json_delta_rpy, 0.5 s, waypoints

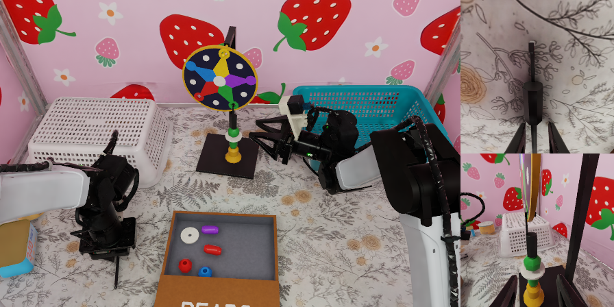R 491 -60 148, 37 93 3, 93 -37 -2, 44. L 247 237 18, 1 0 -100, 14 -99 0, 24. Camera -119 0 714, 69 1 -73, 1 -100 0

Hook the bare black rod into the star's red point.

{"right": {"position": {"x": -7.5, "y": -7.2, "z": 16.0}, "rotation": {"roll": 0.4, "pitch": -0.8, "yaw": 0.1}}, "left": {"position": {"x": -2.7, "y": 0.6, "z": -2.1}, "rotation": {"roll": 0.1, "pitch": 0.4, "yaw": 0.0}}}
